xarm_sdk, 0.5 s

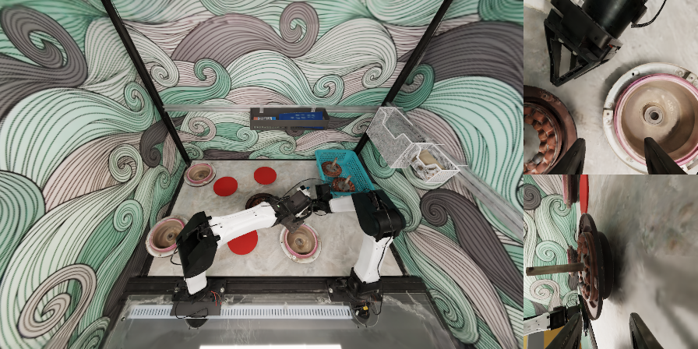R 353 -91 51, 11 92 -37, 5 -38 -92, 40. L 245 -75 134, 30 -34 -89, -79 -61 -3, 56. Camera -55 60 795, 65 0 -76, 0 -100 0
right.set_servo_cartesian([353.2, -91.4, 51.0, -112.0, -5.1, -4.7])
right.set_gripper_position(381)
left.set_servo_cartesian([244.8, -75.0, 133.9, -178.1, -26.6, -53.1])
left.set_gripper_position(526)

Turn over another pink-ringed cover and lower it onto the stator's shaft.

right.set_servo_cartesian([345.6, -81.0, 55.0, -109.0, 0.0, -2.1])
right.set_gripper_position(374)
left.set_servo_cartesian([266.1, 5.9, 149.5, -175.3, -15.5, -46.0])
left.set_gripper_position(533)
